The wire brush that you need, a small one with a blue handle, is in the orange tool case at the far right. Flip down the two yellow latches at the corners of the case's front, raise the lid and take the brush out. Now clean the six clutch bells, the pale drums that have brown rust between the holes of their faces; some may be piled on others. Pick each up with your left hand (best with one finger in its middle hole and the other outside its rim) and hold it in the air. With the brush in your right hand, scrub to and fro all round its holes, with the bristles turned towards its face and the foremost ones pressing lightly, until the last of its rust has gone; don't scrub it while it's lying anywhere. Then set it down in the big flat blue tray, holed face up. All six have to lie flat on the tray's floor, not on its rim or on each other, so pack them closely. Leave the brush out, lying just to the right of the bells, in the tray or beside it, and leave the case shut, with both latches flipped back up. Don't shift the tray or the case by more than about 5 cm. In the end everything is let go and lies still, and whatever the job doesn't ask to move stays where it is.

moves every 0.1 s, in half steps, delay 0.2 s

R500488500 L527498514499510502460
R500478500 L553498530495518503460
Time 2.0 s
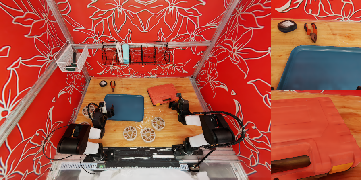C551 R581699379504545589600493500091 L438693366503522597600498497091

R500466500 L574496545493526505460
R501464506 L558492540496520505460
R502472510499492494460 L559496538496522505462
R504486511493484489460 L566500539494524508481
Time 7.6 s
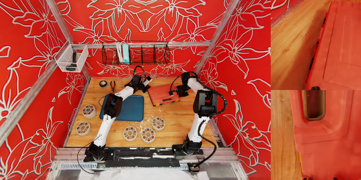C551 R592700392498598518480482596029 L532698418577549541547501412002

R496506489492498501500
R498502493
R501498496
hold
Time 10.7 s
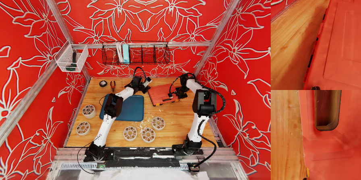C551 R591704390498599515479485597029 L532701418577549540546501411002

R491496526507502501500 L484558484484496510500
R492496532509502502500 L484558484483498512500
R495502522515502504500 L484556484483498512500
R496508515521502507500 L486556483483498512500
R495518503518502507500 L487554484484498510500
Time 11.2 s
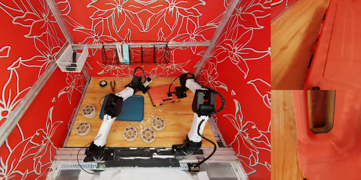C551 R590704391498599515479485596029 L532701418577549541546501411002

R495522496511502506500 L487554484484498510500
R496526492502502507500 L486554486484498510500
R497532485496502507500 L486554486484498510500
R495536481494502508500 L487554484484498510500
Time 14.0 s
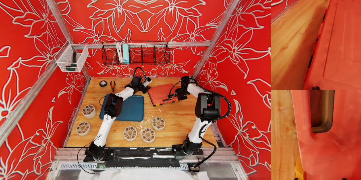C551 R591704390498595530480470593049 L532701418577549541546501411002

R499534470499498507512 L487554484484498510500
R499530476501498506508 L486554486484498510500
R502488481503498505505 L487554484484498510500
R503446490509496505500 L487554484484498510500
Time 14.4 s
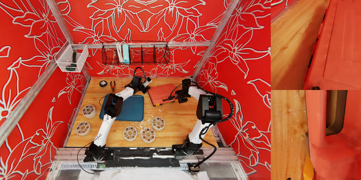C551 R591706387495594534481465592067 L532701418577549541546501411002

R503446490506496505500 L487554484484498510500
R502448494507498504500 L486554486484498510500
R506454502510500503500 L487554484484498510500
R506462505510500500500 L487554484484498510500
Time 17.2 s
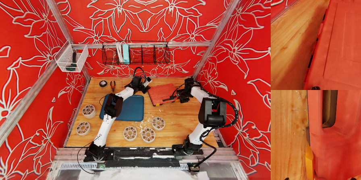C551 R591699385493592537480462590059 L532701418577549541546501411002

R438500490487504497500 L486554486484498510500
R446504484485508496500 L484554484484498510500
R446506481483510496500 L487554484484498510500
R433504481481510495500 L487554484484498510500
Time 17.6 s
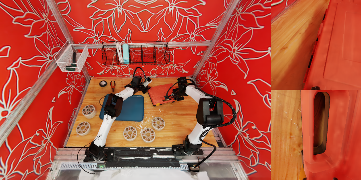C551 R578697385491594533476465591029 L532701418577549541546501411002

R443504484485508496500 L487554484484498510500
R446506481484510494500 L487554484484498510500
R444506480482510493500 L487554484484498510500
R433506481481510492500 L487554484484498510500
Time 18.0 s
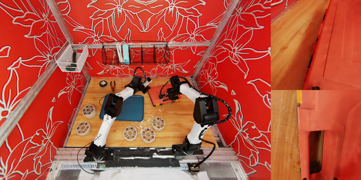C551 R567696384492596528476470592029 L532701418577549541546501411002

R446506481485508493500 L487554484484498510500
R450506479485510493500 L487554484484498510500
R452508476482510493500 L487554484484498510500
R447506482484510492500 L486554486484498510500
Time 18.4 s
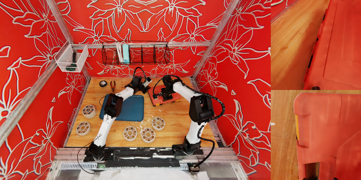C551 R556696383493597523475476594029 L532701418577549541546501411002

R446508481485506493500 L486554486484498510500
R470522480487508494500 L487554484484498510500
R490532484489508494500 L487554484484498510500
R500538487492508494500 L487554484484498510500
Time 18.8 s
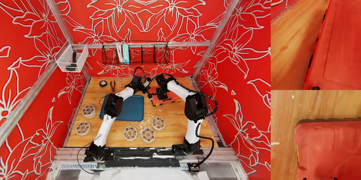C551 R546696382495598518476481595029 L532701418577549541546501411002

R502540488492506494500 L487554484484498510500
R499538489494504495500 L487552484484498510500
R500538490495504493500 L486554486484498510500
R500538490497502495500 L486554486484498510500
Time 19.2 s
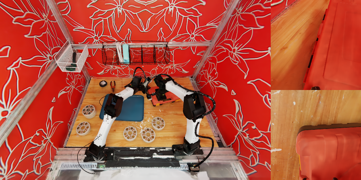C551 R545698382496599516478484596029 L532701418577549541546501411002

R502532491497502495500 L487554484484498510500
R503534490497502495500 L487554484484498510500
R504534493 L487554484484498510500
R503532490497502495500 L486554486484498510500
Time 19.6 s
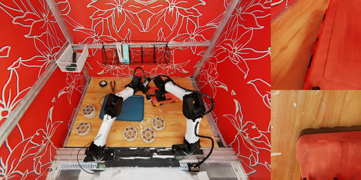C551 R545701382496599516478484596029 L532701418577549541546501411002

R503528490497502495500 L487554484484498510500
R502524491 L487554484484498510500
R503522490 L487554484484498510500
R503522490497502495500 L486554486484498510500
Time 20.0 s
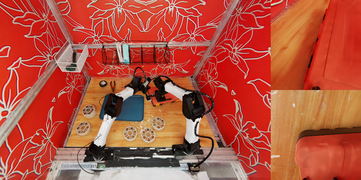C551 R545702382496599516478484596029 L532701418577549541546501411002

R505522488495502496500 L487554484484498510500
R503518490 L487554484484498510500
R502512494 L487554484484498510500
R502512494 L487554484484498510500
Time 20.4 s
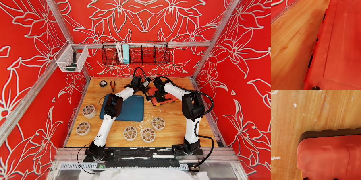C551 R545703381497599515479484596029 L532701418577549541546501411002

R496508507503500500500 L487554484484498510500
R490504518507500501500 L486554486484498510500
R493510512514500501500 L486554486484498510500
R496516507520500504500 L487554484484498510500
R498524499517500504500 L487554484484498510500
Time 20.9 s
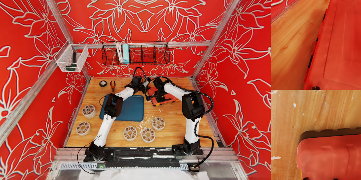C551 R545703381498599516479484596029 L532701418577549541546501411002

R502532491509500502500 L487554484484498510500
R503538487 L487554484484498510500
R505542481494500498500 L487554484484498510500
R506546477491500495500 L487554484484498510500
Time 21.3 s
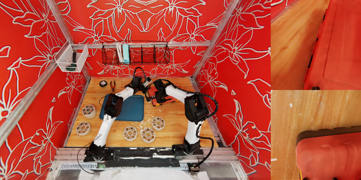C551 R545703381495597526479474594029 L532701418577549541546501411002

R509550474488500495500 L487554484484498510500
R510554469487500494500 L487554484484498510500
R511558465484500494500 L486554486484498510500
R512558463482500493500 L484554484484498510500
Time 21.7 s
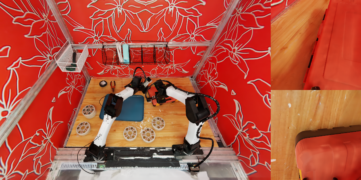C551 R545703381495596528479472594029 L532701418577549541546501411002

R512558463481500492500 L486554486484498510500
R511558465481500492500 L487554484484498510500
R511558465481500492500 L487554484484498510500
R511558465481500492500 L487554484484498510500
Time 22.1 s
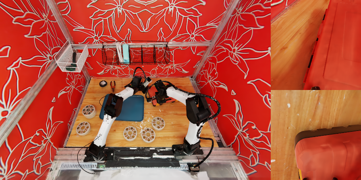C551 R545703381495596529479470593029 L532701418577549541546501411002

R511558465479500493500 L487554484484498510500
R512558463479500493500 L487554484484498510500
R512558463479500493500 L487554484484498510500
R511558465479500493500 L487554484484498510500
R509534471475500492500 L487554484484498510500
R503506477469500493500 L487554484484498510500
R500498484468500495500 L487554484484498510500
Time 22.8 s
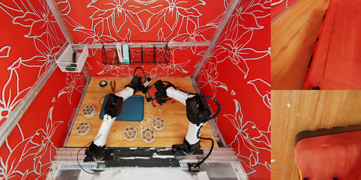C551 R545703381495596529479471593029 L532701418577549541546501411002

R499490486471500497500 L487554484484498510500
R500490484480500499500 L486554486484498510500
R500490487487502503500 L486554486484498510500
R502490488493502502500 L487554484484498510500
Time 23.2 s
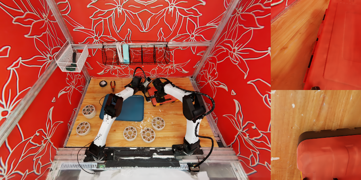C551 R545703381499598518478482596029 L532701418577549541546501411002

R499490494 L487554484484498510500
R500490497 L487554484484498510500
R498490499 L487554484484498510500
R499490502 L487554484484498510500
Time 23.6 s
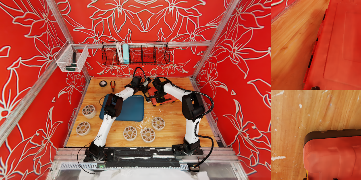C551 R545703379500599515478485597029 L532701418577549541546501411002

R497490503 L487554484484498510500
R500492503 L484554484484498510500
L487554484484498510500
L487554484484498510500
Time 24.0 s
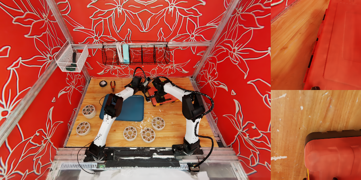C551 R544702379498599514479486597029 L532701418577549541546501411002

L487554484484498510500
L487554484484498510500
R502504501 L487554484484498510500
R504510501 L487554484484498510500
R504510501 L486554486484498510500
R504516501 L486554486484498510500
R506522499 L487554484484498510500
R507522498 L487554484484498510500
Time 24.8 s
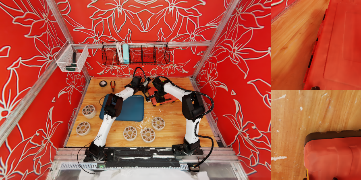C551 R544702379498599514479486597029 L532701418577549541546501411002

R507518498 L487554484484498510500
R504514498 L487554484484498510500
R504512498 L487554484484498510500
R504512498 L487554484484498510500
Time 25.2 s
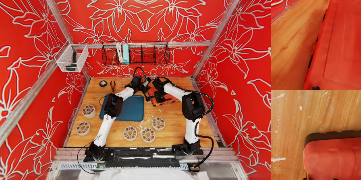C551 R545703380498599515479485597029 L532701418577549541546501411002

R504512498 L486554486484498510500
R504510498 L484554484484498510500
R501506498 L487554484484498510500
L487554484484498510500
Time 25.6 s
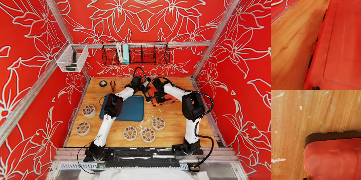C551 R545704379498599514479486597029 L532701418577549541546501411002

L487554484484498510500
R497500510502500501500 L487554484484498510500
R495496522504500501500 L487554484484498510500
R494496526506500502500 L487554484484498510500
R492496532509502502500 L486554486484498510500
R494502523516502503500 L484554484484498510500
R496508515522500505500 L487554484484498510500
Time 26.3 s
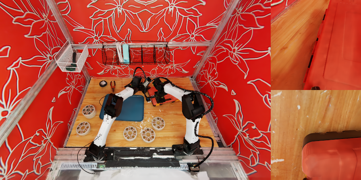C551 R545704380498599515480485597029 L532701418577549541546501411002

R502516504519500502500 L487554484484498510500
R504522498511500499500 L487554484484498510500
R505526494 L487554484484498510500
R507532488498502493500 L487552484484498510500
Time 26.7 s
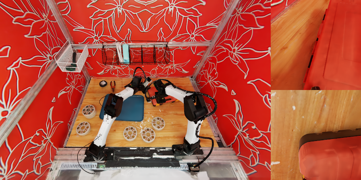C551 R545704380495597522480477595029 L532701418577549541546501411002

R511536483496502492500 L487554484484498510500
R514538480492502491500 L487554484484498510500
R515542476490500490500 L487554484484498510500
R516546471488500490500 L484554484484498510500
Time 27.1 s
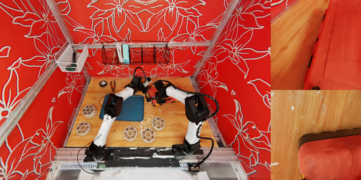C551 R545704380493597525481474595029 L532701418577549541546501411002

R517548470488500490500 L486552486484498510500
R516548471486502489500 L487554484484498510500
R514546473486502489500 L487554484484498510500
R514548473485502487500 L487554484484498510500
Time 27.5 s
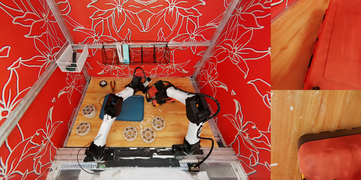C551 R545704380492596527481472594029 L532701418577549541546501411002

R514548473485500487500 L487554484484498510500
R514548473485500487500 L487554484484498510500
R514546473486500489500 L487554484484498510500
R514548473485500487500 L487554484484498510500
R514548473485502487500 L486554486484498510500
R518558463479500485506 L486554486484498510500
R521570453473500483506 L487554484484498510500
R521570450473498483507 L487554484484498510500
R522570445473500483500 L487554484484498510500
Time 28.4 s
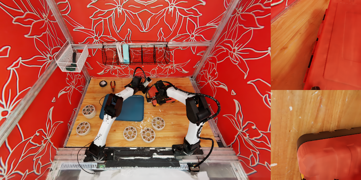C551 R545704381492596528481471594031 L532701418577549541546501411002

R524572442473500483508 L487554484484498510500
R525572438473500483507 L487554484484498510500
R523570441474500484510 L487554484484498510500
R522566445476500485507 L487554484484498510500
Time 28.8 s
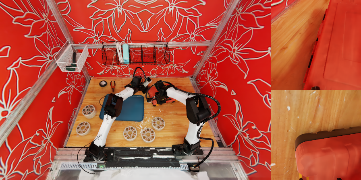C551 R545704380492595529481470593040 L532701418577549541546501411002

R521562443477500487510 L487554484484498510500
R520558441480500486507 L486554486484498510500
R518552450489500488513 L486554486484498510500
R513544462496500492510 L486554486484498510500
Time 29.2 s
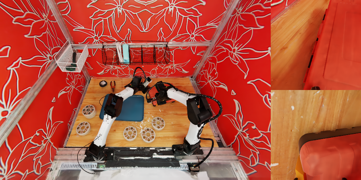C551 R545704379492595530481469593049 L532701418577549541546501411002

R506528477502500494512 L487554484484498510500
R504524483504502495507 L487554484484498510500
R501482486507502498500 L487554484484498510500
R498442490512502502500 L487554484484498510500
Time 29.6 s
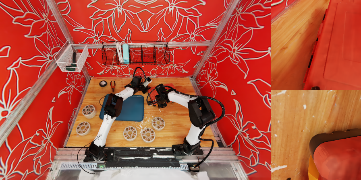C551 R546707376493594533480466592065 L532701418577549541546501411002

R498442490510502500500 L487554484484498510500
R495448496510502500500 L487554484484498510500
R496466502507502501500 L487554484484498510500
R496478502 L487554484484498510500
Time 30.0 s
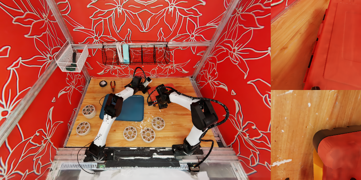C551 R547703374492593535479464591066 L532701418577549541546501411002

R496480505 L486554483484498510500
R495478506506504499500 L486554483484498510500
R494478508507504501500 L487554484484498510500
R494480508506502502500 L487554484484498510500
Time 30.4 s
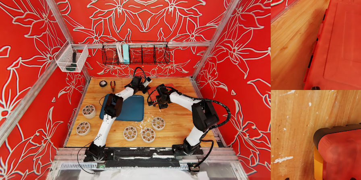C551 R547702374493593535479465591066 L532701418577549541546501411002

R496484507 L487554484484498510500
R499490504 L484554484484498510500
R500496503 L486554486484498510500
L487554484484498510500
